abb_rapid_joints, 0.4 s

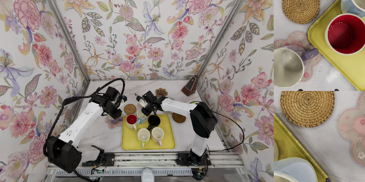R joints 43 106 74 -30 -4 -6, 320 4 86, 30 35 -89, 75 -66 0, 19. L joints -23 73 67 -66 7 19, 238 186 184, 24 -22 -94, -67 -74 0, 31. Camera -150 62 860, 66 0 -75, -1 -100 0
T_ROB_R: MoveAbsJ [42.9,105.9,73.6,-29.7,-3.7,-5.7], vmax, fine, tool0;
T_ROB_R: g_MoveTo 18.7;
T_ROB_L: MoveAbsJ [-22.8,72.7,67.0,-66.1,6.6,18.7], vmax, fine, tool0;
T_ROB_L: g_MoveTo 30.7;

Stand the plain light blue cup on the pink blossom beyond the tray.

T_ROB_R: MoveAbsJ [42.9,105.9,73.2,-29.2,-3.7,-5.6], vmax, fine, tool0;
T_ROB_R: g_MoveTo 15.0;
T_ROB_L: MoveAbsJ [-22.8,72.7,67.0,-65.9,6.6,18.7], vmax, fine, tool0;
T_ROB_L: g_MoveTo 31.3;
